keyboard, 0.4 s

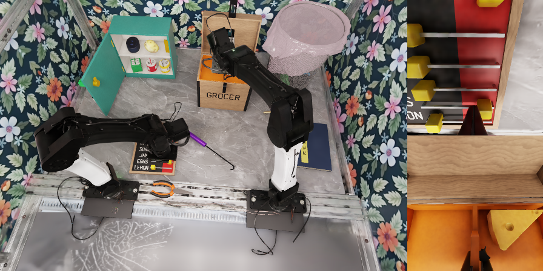R 90 678 653, 10 74 67, 99 -1 -13, 7. L -143 843 329, -1 100 -1, 100 1 -6, 0. Camera 878, 0 89 46, 100 0 0

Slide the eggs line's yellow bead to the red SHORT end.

R> z39 L> a6 r20 q1 z8
